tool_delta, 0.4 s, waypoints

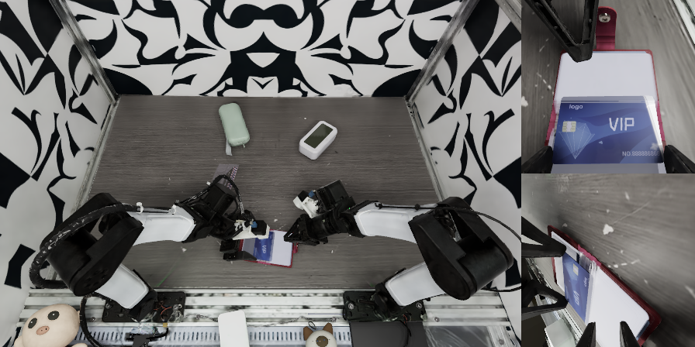R 91 810 270, -74 67 -8, 66 74 7, 18. L -11 814 258, 72 69 -10, -13 0 -99, 85. Camera 839, 1 86 51, 100 -1 0

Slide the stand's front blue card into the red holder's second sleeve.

R493522506491498508501 L512497514498502501495
